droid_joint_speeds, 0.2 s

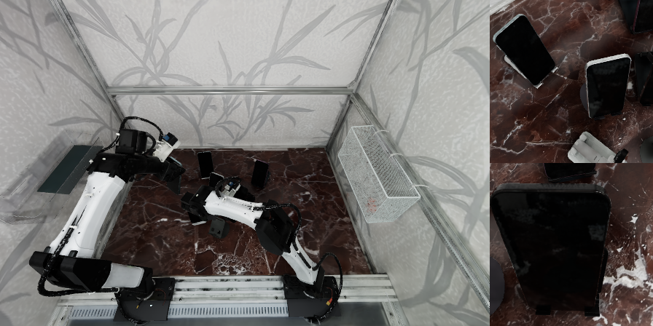R joints 62 126 111 -83 45 103, 288 -9 141, 57 -42 -71, -60 -80 -1, 93. L joints -8 81 93 -61 21 22, 346 193 320, 55 -43 -72, -62 -78 0, 71. Camera -123 -57 890, 64 -1 -76, -1 -100 0

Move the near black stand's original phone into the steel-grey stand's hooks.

[-0.32, 0.04, 0.02, 0.37, -0.21, -0.48, 0.01, 0.00, 0.00, 0.00, 0.00, 0.00, 0.00, 0.41]
